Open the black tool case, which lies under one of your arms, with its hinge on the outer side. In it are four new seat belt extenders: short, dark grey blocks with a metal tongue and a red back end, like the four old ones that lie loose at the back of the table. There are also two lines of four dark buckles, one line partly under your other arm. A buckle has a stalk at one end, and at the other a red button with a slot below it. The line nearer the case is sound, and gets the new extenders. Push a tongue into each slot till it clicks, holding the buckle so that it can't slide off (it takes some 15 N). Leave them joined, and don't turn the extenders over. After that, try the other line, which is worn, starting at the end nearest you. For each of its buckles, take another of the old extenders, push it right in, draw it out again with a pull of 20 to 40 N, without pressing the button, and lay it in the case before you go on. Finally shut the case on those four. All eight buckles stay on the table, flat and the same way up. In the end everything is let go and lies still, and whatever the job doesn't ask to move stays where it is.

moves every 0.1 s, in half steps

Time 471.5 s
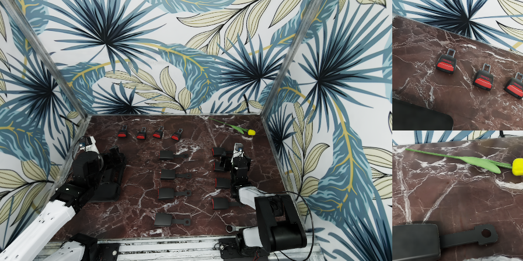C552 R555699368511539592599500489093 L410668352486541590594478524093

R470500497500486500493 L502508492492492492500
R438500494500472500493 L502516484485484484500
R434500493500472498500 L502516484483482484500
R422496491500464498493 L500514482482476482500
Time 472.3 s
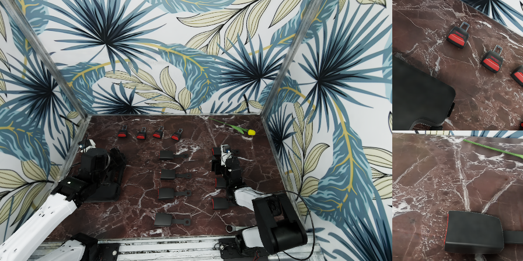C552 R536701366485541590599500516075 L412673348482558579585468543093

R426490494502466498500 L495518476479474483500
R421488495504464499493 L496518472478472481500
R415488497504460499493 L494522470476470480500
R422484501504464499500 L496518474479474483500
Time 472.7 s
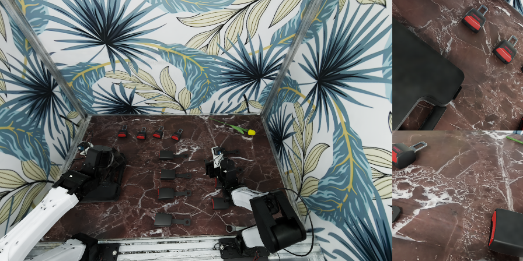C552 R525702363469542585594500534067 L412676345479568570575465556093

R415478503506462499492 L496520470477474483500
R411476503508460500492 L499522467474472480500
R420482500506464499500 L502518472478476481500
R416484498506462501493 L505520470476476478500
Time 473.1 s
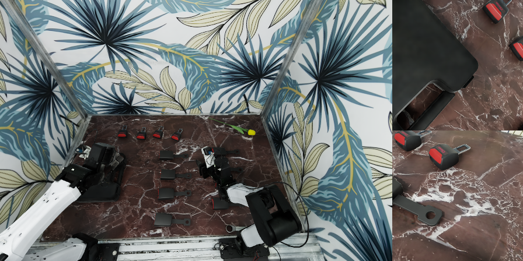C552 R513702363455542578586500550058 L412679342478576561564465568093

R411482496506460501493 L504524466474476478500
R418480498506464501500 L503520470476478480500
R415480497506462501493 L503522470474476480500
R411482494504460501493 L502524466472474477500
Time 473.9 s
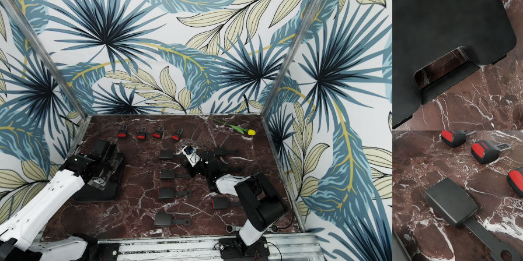C552 R489701361429542557563500578040 L414685336485591539541469586093

R416488489502460500492 L502520466472476479500
R413490485502458500492 L504520464470474477500
R421492486502462500500 L503518468474478480500
R418494484502460500493 L504520464472476479500
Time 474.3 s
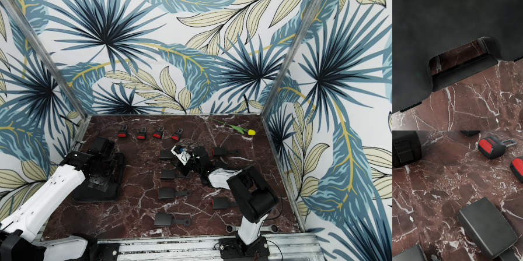C552 R478700360420542544548500588032 L414688334491595529528475593093

R416494483502458500493 L506520462470474477500
R423492487502462500500 L504516466474478480500
R418492484502460500493 L504516464472476479500
R417494479500458498493 L506516462470474477500
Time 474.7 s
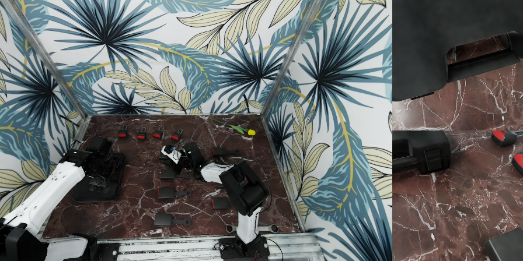C552 R466700359414541529532500595022 L415691331499598519515482597093

R426496481500462498500 L506516464472478479500
R423498479498460498493 L508516463470476479500
R419502476498456498493 L509516459468476476500
R429502480498462500500 L506516462470478479500
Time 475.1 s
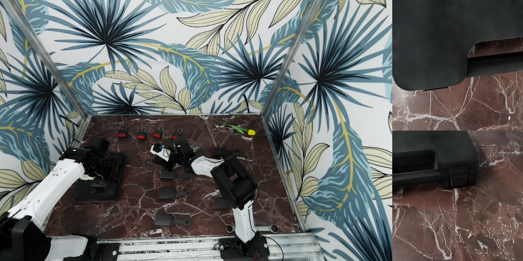C552 R453699358410541513514499599014 L415694328508599509502491600093

R428504474498460500494 L506510466476484486500
R433506471497460497494 L507504471481492492500
R432502476497462497500 L504502474485496495500
R454502477496470499500 L501502476486496497500
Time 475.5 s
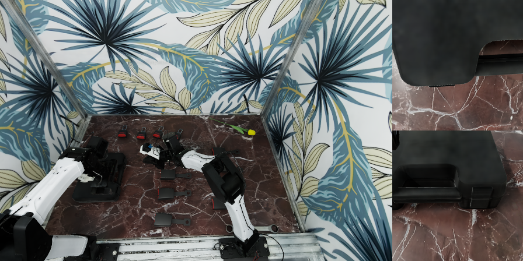C552 R442699357409541498497498600006 L416694328511599506498494600093

R464504476494474499493 L499502475486496499500
R470506479494476499493 L499502477486496499500
R465504482496478499500 L499502479488498499500
R468502480498480500500 L499500487492498500500
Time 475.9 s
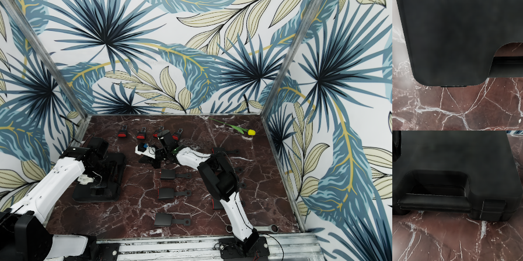C552 R438700356410542490489499599000 L416695325512599501497499600093

R472502479496482499500 L499498494
R475502482496482499500
R477502485496484499500
R479502485496484499500
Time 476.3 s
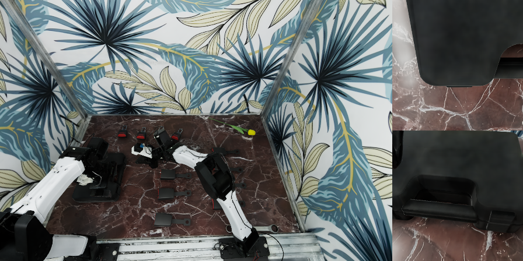C552 R434700355411542485483500599000 L416695324512599500497500600093

R479504483496484499500
R485502484496488499500
R489502483496490501500
R493502486496492501500
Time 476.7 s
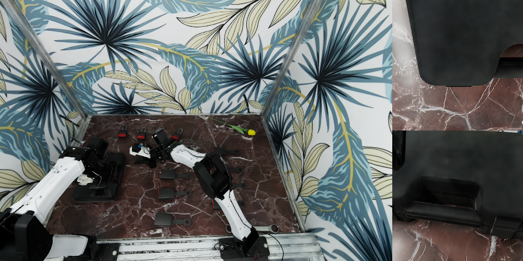C552 R433700355412543482480500598000 L416695324512599500497500600093

R494500488498492502500
R494500490498494502500
R494500490498494502500
R494500492
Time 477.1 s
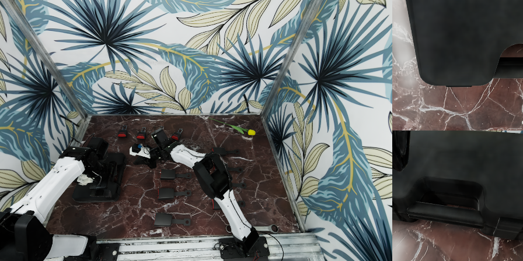C552 R432700354412542480478501598000 L416695324512599500497500600093

R495500493
R497498495
hold
hold
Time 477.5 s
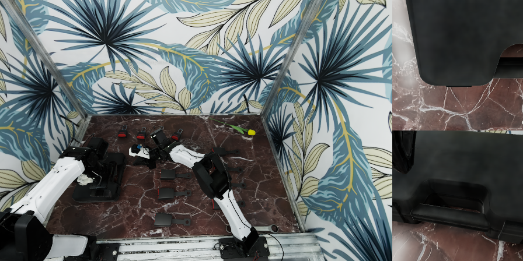C552 R432700353412542478477501597000 L416695324512599500497500600093

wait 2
R473510494 L500522498
R446520486 L502546492
R444522485 L501550488
R436530486500502500500 L501548488498498500500
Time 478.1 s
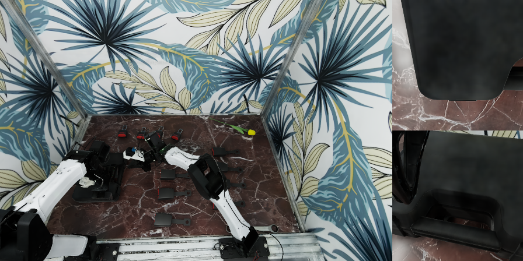C552 R425703349413542475473502596000 L416700324512599499496501600093

R434528493 L500536498
R445518506504508501500 L500530498
R448520505502508500500 L499528496
R452518504502508500500 L499526494
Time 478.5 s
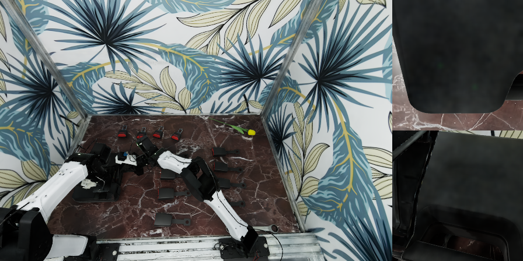C552 R416707347413541474472502596000 L416703324512599501496499600093

R454516506504508501500 L500528492
R468516507502508500500 L500524492
R479516510502508500500 L500526492
R489514514502510500500 L500528492
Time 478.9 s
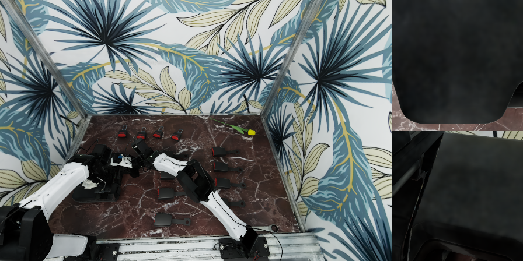C552 R411710345413541474472502596000 L416706325512599502496499600093

R494514517502510500500 L498530489
R495516515504508501500 L498528491
R497522514502508500500 L498526491
R499528512502508498500 L500526492
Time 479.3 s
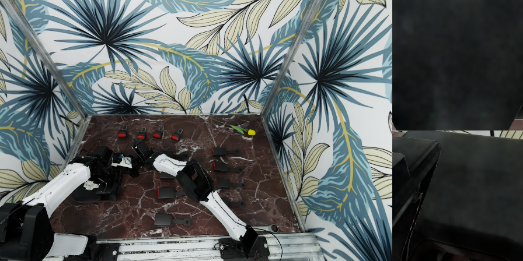C552 R411711346412540475473501596000 L416709325512599502496499600093

R502530511500508498500 L500528492
R504534509500506498500 L500528492
R506534508501506496500 L498522491
R507532506499506496500 L498516489
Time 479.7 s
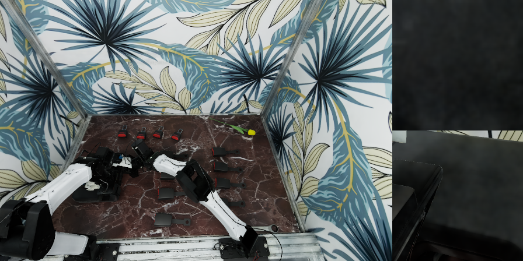C552 R410711346411539475473499596000 L416711325512599502496499600093

R507532506497506495500 L498512489
R509532506497506493500 L499510487
R509534506497506493500 L499510485
R509532506497506493500 L499508487
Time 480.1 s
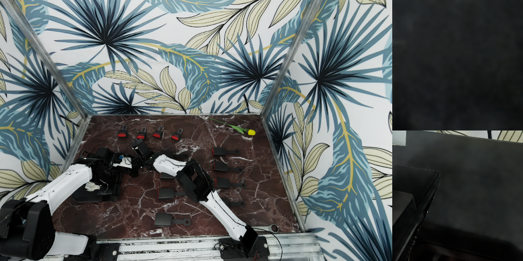C552 R410711346411539476473498596000 L416712324512599501496499600093

R509532506497506493500 L500506492
R509532504496506491500 L499502496
R509530504496506491500
R510530502494506490500
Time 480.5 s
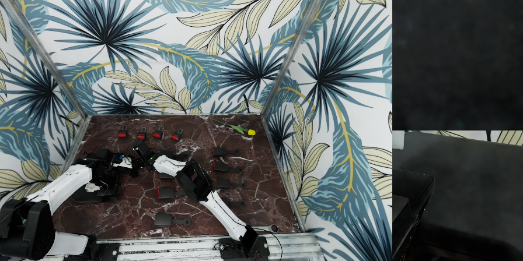C552 R410711346410537476473497596000 L416712324512599500496500600093

R510530502494506490500
R508528500494504488500
R508528500496504489500
R510528500496504489500
R508528502496504489500
R508526502496504489500
R508526500496504489500
R508526500496504489500
R508526502496504489500
R508526502496504489500
R508526502496504489500
R508526500496504489500
R508526500496504489500
R508526502496504489500
R508530500496504489508 L500500500500500500495
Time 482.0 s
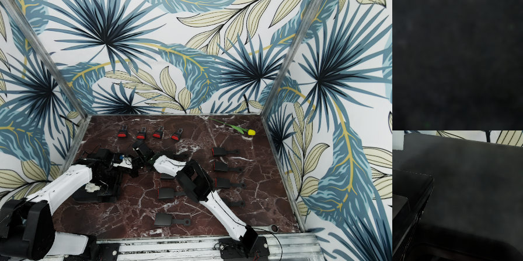C552 R410711346410536476473497596000 L416712324512599500496500600092

R507532497496504489500 L500500500500500500495
R507532497496504489500 L500500500500500500495
R508532500496504489500 L500500498500500500495
R508532500496504489500 L500500498500500500495
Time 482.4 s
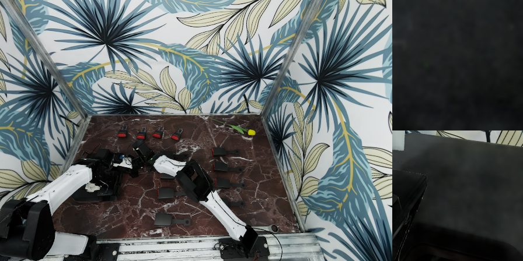C552 R410711346410536476473497596000 L416712324512599501496500600085

R508532500496504489500 L500500498500500500495
R508532500496504489500 L499498496498500500495
R508532500496504489500 L499498494498500500495
R508532500496504489500 L499498494496500501495
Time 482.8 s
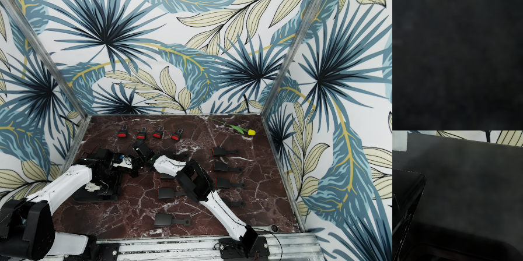C552 R410711346410536476473497596000 L416712325512599502496498600080

R508532500496504489500 L500498492496500501495
R508532500496504489500 L500498492496500501495
R508532500496504489500 L500498492496500501495
R508532500496504489500 L497488485492500500508
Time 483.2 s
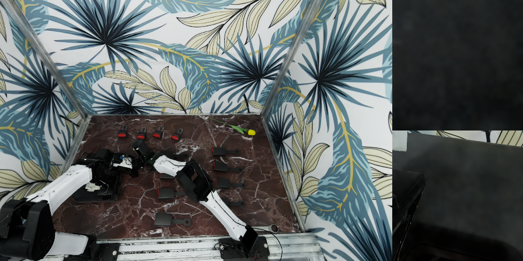C552 R410711346410536476473497596000 L416712325512599502496498600080

R508532500496504489500 L495478478489502502500
R508532500496504489500 L490456473487504501500
R508532500496504489500 L485438468485504501500
R508532500496504489500 L475420466485506501500
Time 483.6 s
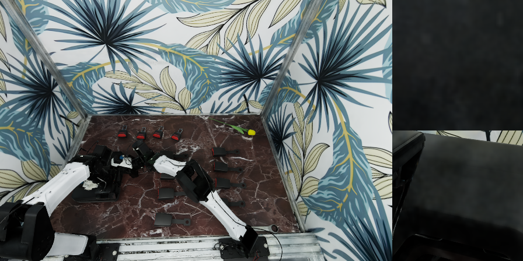C552 R410711346410536476473497596000 L415706325513599500496500600080

R508532500496504489500 L469408464485506501500
R508532500496504489500 L456404466487506505500
R508532500496504489500 L446408465488504510500
R508532500496504489500 L435414469488504518500
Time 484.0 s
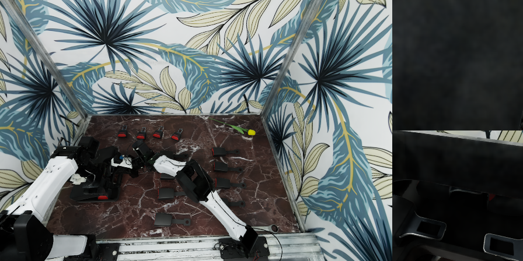C552 R410711346410536476473497596000 L409692324512599500497500600080

R508532500496504489500 L425418471488504524500
R508532500496504489500 L412424474491504533500
R508532500496504489500 L402432478491504539500
R508532500496504489500 L393442482490504545500
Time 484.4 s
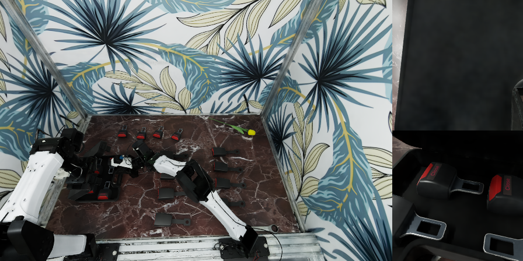C552 R410711346410536476473497596000 L398679324502600502496498600080

R508532500496504489500 L386446487491504549500
R508532500496504489500 L377452491492504556500
R508532500496504489500 L370456495493504560500
R508532500496504489500 L363462500493504566500
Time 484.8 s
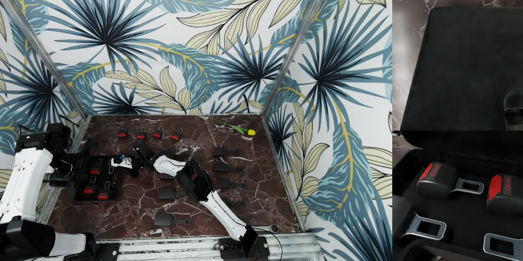C552 R410711346410536476473497596000 L385673323484599501496498600080

R508532500496504489500 L356464504495504569500
R508532500496504489500 L351472507496504573500
R508532500496504489500 L349476513498502573500
R508532500496504489500 L353484516500502574500
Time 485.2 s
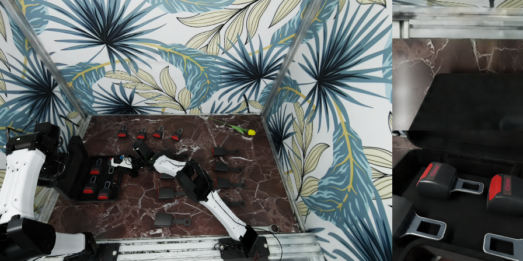C552 R410711346410536476473497596000 L367670323458591500496498600080

R508532500496504489500 L358490521502504572500
R508532500496504489500 L364496523505504569500
R508532500496504489500 L367498526507504567500
R508532500496504489500 L373502527508502563500
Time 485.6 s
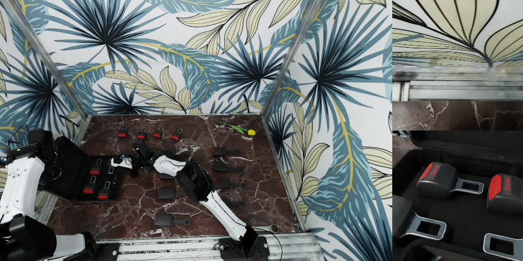C552 R410711346410537476473497596000 L350674322435576499496499600080

R508532500496504489500 L379502528509502561500
R508532500496504489500 L386510526510502558500
R508532500496504489500 L392514523510502556500
R508532500496504489500 L408520518508500547500
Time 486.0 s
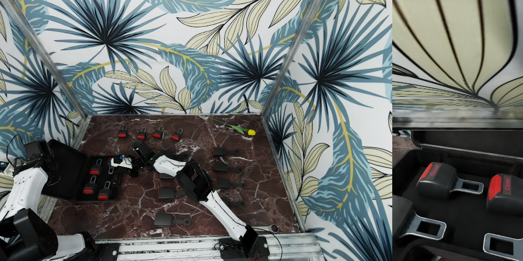C552 R410711346410537476473497596000 L336682321421561499497499600080

R508532500496504489500 L421522513506500538500
R508532500496504489500 L440528503502496527500
R508532500496504489500 L454536494496494520500
R508532500496504489500 L468520495495494515514
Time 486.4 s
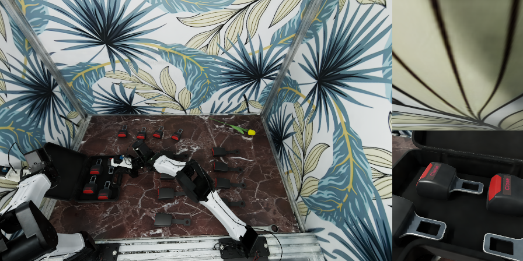C552 R410711346410537476473497596000 L330689321417555499498499600082

R508532500496504489500 L476508497495496511513
R508532500496504491500 L480496500499496512508
R508532500496504491500 L480488508503496513500
R508532500496504489500 L480486508506496512500
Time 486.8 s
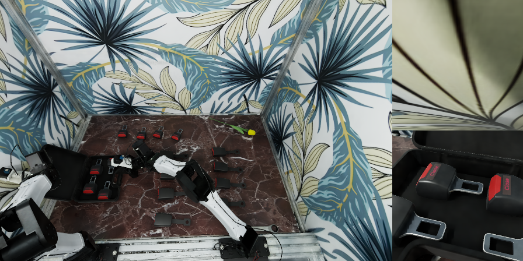C552 R410711346410536476473497596000 L329691319417555496498503600092

R508532500496504489500 L482486508506496512500
R513498497491504484500 L502476498502494509500
R516464493488504479500 L523466489500490508500
R524418495491502484500 L535448500504494509500
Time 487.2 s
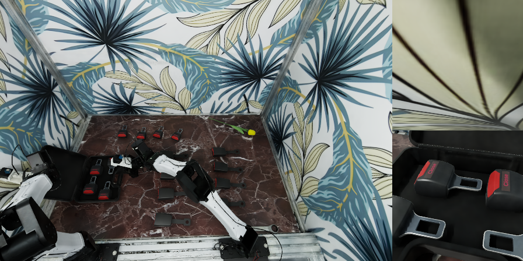C552 R410711346412541477475501597000 L330691318416554493496506600092

R528372494495498493500 L540428513510498510500
R554348498505494507500 L525434516514500509500
R571326502514490522500 L511446515516498510500
R596324509520488531500 L502464511515498507500
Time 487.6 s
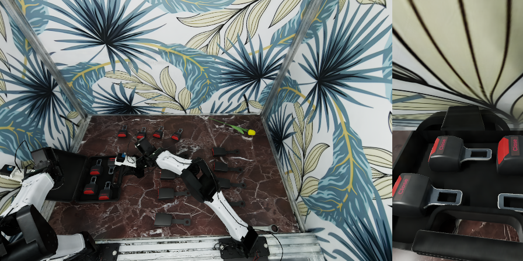C552 R422709345418552476479512597000 L335686318415553493496507600092

R606326513522486538500 L501470515513498507500
R608342512520488537500 L500470518515500507500
R607358508519488535500 L500470518515500505500
R561372501519486535500 L498472518515500505500
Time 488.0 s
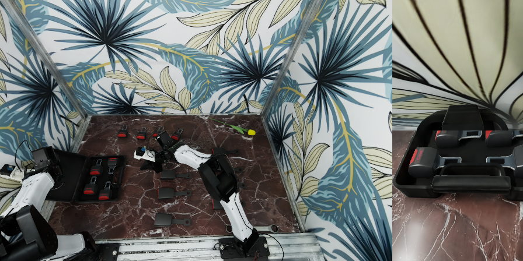C552 R444702349418553479483513598000 L335684319415552493495505600092

R517376498521484535500 L497476514513500505500
R485380495523482536500 L498488508507500504500
R474384486521482535500 L499496506
R472384486521482535500
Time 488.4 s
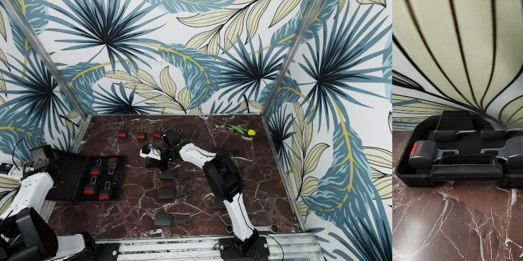C552 R447701350417552479483512598000 L335682320414551495495501600092

R472384488521484535500
R476390490519486533500
R480406496516488528500
R485438501510492521500
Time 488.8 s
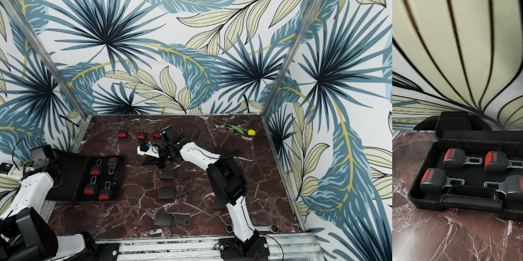C552 R445689348413544478477503597000 L334682320414551496495500600092

R491472504506496512500
R497496503
R500504502
R502508502
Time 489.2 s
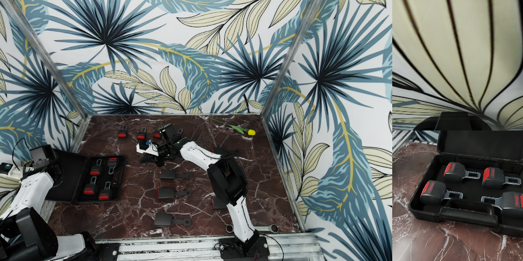C552 R444686349411540478475499597000 L334682320414551496495500600092

R502508502
R502508502
R502508500
R502508502
R502508500
R502508500
R502508500
R502508500
R502508500
R502508500
R523520517499504496515 L514506509495510495500
R545532535497508495515 L529510519492518490500
R558540544497508493509 L538514523489524485500
R570544553499510494515 L544518524486528482500
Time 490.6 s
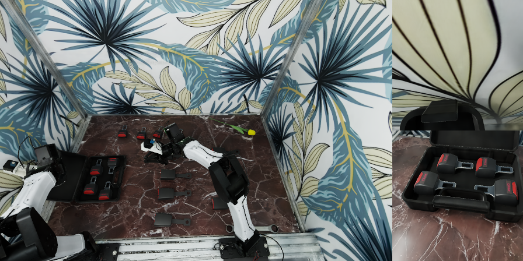C552 R449688354411542481480500598017 L338683323415553499502504600092

R569544550499508494515 L546520525484532480500
R563550539499506494508 L546518525486532480500
R562554534497504493515 L548516525486532478494
R563560537495504493515 L550514525486534478494
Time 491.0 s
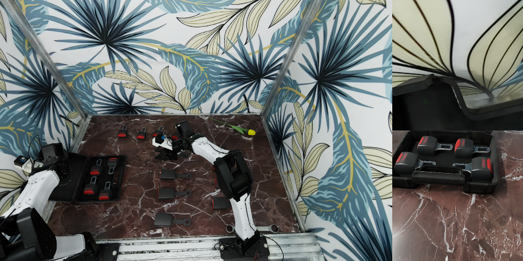C552 R459692362411544488486498599039 L344686327420559507516511598089

R562560536495504493508 L548512525486532478500
R565562537494504492516 L550516524486532478500
R565558537495504495516 L552516524486534478500
R560552536495504495508 L550518524486532478500
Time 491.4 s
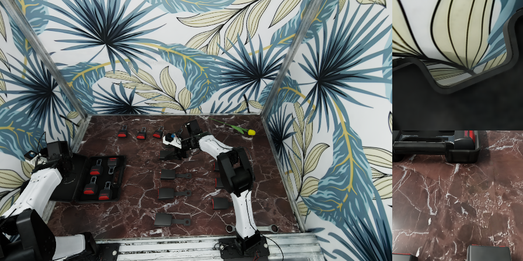C552 R470700370412548493492500600058 L350687332426566514531515594087

R561548540497504495515 L552520524484534478495
R560544542498504498515 L552520524484534478495
R556540541498504498508 L552524524482532478500
R537530527 L557530527479536475500
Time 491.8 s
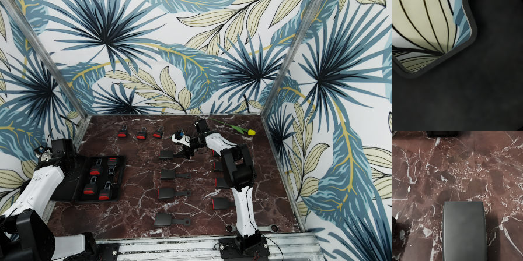C552 R480705377414550498498500600072 L356689336433572520546518587083

R516518510 L565534531478540472500
R502510498 L571536532476544470495
R497506495 L575536533474546470495
R495506495 L575534531474548470495
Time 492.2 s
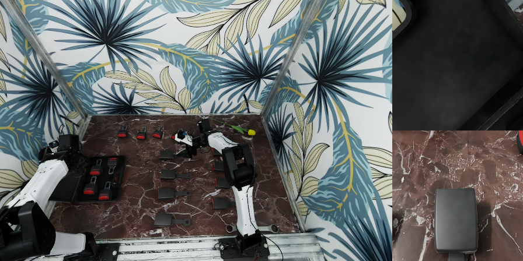C552 R482706379414551499498500600072 L365692343446581524564521574078

R495506497 L577534532474548470500
R495506495 L578534528474548470500
R497506495 L578534528474548468500
R497504493 L580534528474548468495
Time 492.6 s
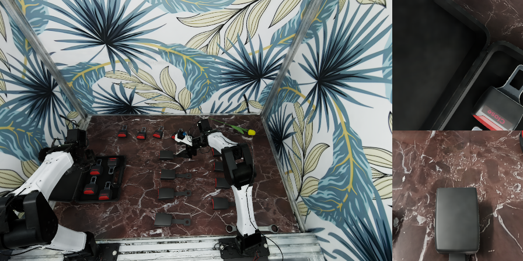C552 R482707378414550497497501600072 L374696349461589525580520556075

L578534526474548468495
L580534526474548468495
L581534522473548467500
L578530519474546470500
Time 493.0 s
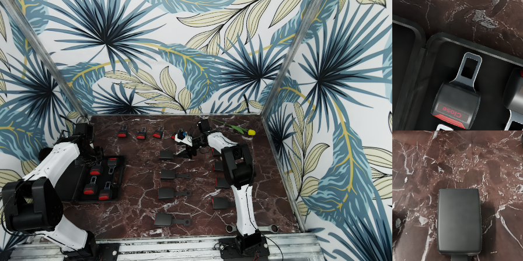C552 R482707378413550496497501600072 L384699356477595522592515535070

L571526514476540472500
L562522506479534475500
L546518496484524480500
L539516492486520480495
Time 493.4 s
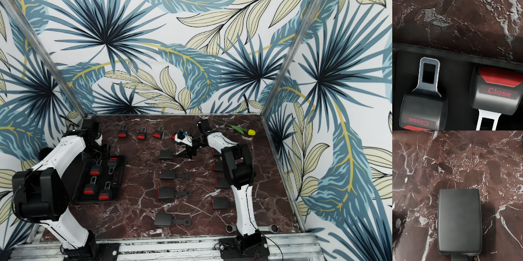C552 R482707378413550496496501600072 L390702360487597518597510521068

L537514492486518482495
L535512498487518483500
L536514496487518483500
L534514493487516485500
